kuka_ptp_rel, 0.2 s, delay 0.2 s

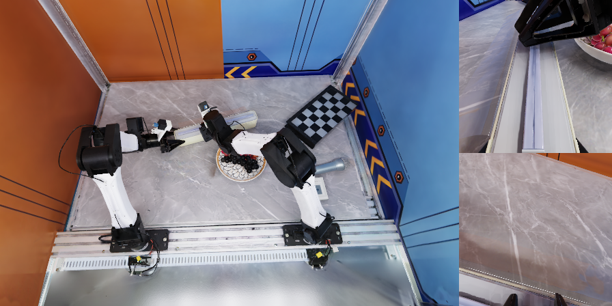R joints 43 124 79 13 12 6, 449 68 82, 75 40 -52, 49 -87 4, 28. L joints 5 125 59 13 73 52, 412 182 40, 26 -94 -23, -96 -27 -1, 52. Camera -130 -19 900, 47 0 -88, -3 -100 -1

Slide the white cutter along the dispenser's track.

R: PTP_REL {A1 2.65, A2 3.35, A3 4.96, A4 -0.57, A5 0.04, A6 -0.06}
R: GRIP(29.2)
L: PTP_REL {A1 0.01, A2 -0.02, A3 -0.06, A4 0.05, A5 0.01, A6 -0.03}
L: GRIP(42.1)
